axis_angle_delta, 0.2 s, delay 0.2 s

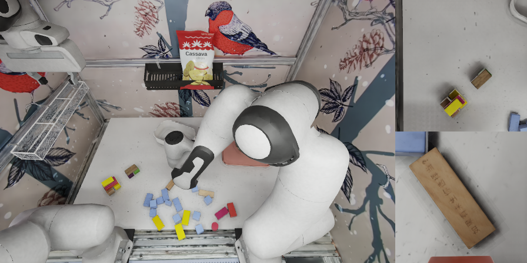R 293 30 87, 2 1 -100, 94 35 3, 29. L 339 353 578, -3 0 -100, -1 -100 0, 78. Camera -120 -58 881, 65 0 -76, -1 -100 0

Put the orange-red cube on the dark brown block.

right position: -0.2 0.5 0.5; rotation: -0.38 0.89 0.25 1.8; gripper: 2.2
left position: 0.0 0.0 0.0; gripper: 7.8
